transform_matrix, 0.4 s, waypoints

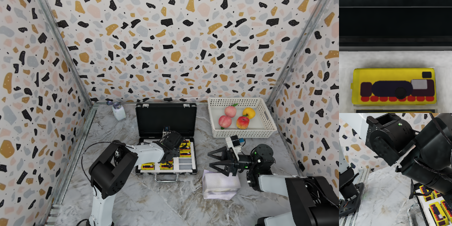R 240 -120 197, 8 100 0, 93 -7 -35, 59. L 395 65 30, 63 3 -77, 4 -100 -1, 81. Camera -126 47 873, 67 0 -74, 1 -100 0
right matrix: 0.349 0.934 0.077 0.240 -0.024 -0.073 0.997 -0.120 0.937 -0.350 -0.003 0.197; gripper: 0.059
left matrix: 0.773 0.037 0.634 0.395 0.021 -0.999 0.033 0.065 0.634 -0.012 -0.773 0.030; gripper: 0.081

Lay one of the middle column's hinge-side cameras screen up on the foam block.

right matrix: 0.348 0.934 0.077 0.240 -0.024 -0.073 0.997 -0.120 0.937 -0.349 -0.003 0.196; gripper: 0.060
left matrix: 0.776 0.032 0.630 0.395 0.021 -0.999 0.024 0.062 0.630 -0.005 -0.776 0.029; gripper: 0.047
